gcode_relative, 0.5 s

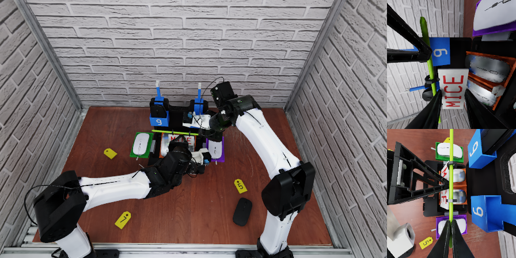R 377 -82 248, 24 49 -84, 97 -9 22, 5. L 365 -7 210, 96 -10 -27, -27 2 -96, 43. Camera -119 -43 881, 63 -1 -77, 0 -100 2

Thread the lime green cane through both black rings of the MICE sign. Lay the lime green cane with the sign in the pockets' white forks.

T1 G91 G1 X0.0 Y0.0 Z0.0 A0.0 B0.0 C0.0 S0.0
T2 G91 G1 X0.2 Y-0.3 Z0.2 A0.0 B0.0 C0.0 S37.1
